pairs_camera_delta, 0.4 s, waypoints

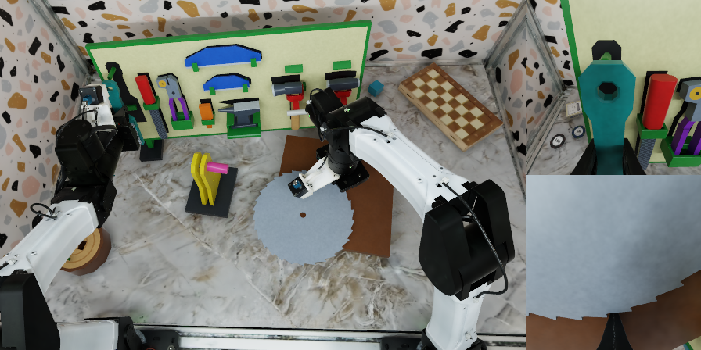R 165 10 830, 11 39 92, -44 -81 39, 0. L -303 -133 803, -2 -75 67, 100 -6 -4, 22. Camera 860, -6 -44 -90

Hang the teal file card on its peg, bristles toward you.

R: position x=-13 y=+20 z=-3 rotation rx=-3.9 ry=-2.4 rz=+1.1 | L: position x=-2 y=-8 z=-6 rotation rx=+2.5 ry=-0.1 rz=-0.6 grip=-22
